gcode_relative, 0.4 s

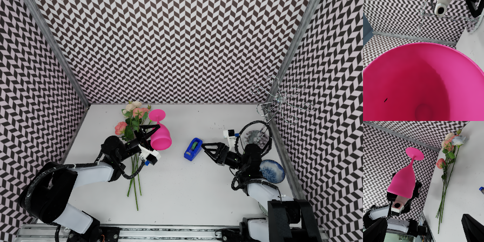R 287 -146 198, 46 89 -5, 32 -21 -92, 93. L 333 45 242, 48 -87 14, -3 -17 -99, 78. Camera -127 -64 869, 64 2 -77, 1 -100 -2

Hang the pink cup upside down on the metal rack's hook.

T1 G91 G1 X-10.7 Y9.7 Z11.4 A2.7 B3.2 C4.8 S93.4
T2 G91 G1 X-7.0 Y-34.8 Z-2.9 A4.7 B-6.1 C-5.4 S72.5
